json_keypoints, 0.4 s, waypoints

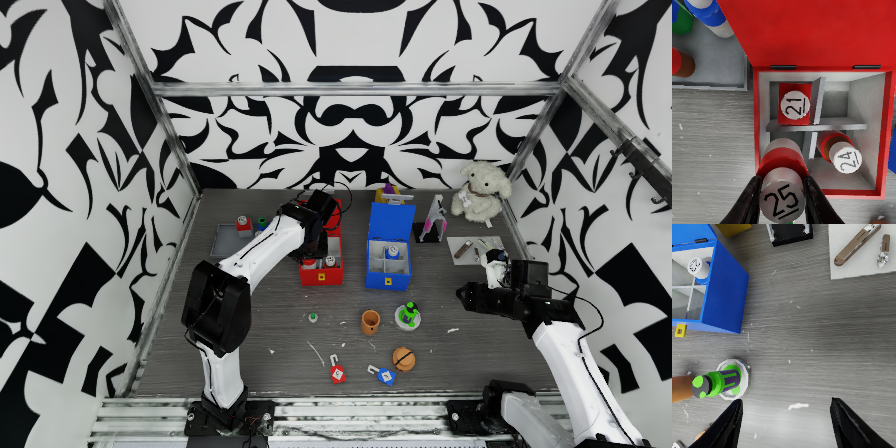R 251 -284 141, 56 23 -79, 3 -97 -26, 62. L 381 136 134, 32 4 -95, 5 -100 -3, 29. Camera -128 72 892, 63 -1 -78, -1 -100 1
{"right": {"points": [183.7, -311.3, 236.7, 250.2, -244.3, 151.9, 252.6, -323.4, 130.9]}, "left": {"points": [342.7, 131.2, 247.3, 382.7, 111.9, 133.2, 380.1, 160.6, 134.5]}}

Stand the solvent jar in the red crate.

{"right": {"points": [183.8, -311.2, 236.7, 250.2, -244.4, 151.8, 252.6, -323.6, 130.9]}, "left": {"points": [344.8, 129.8, 223.0, 387.4, 110.4, 110.4, 385.1, 153.5, 110.4]}}
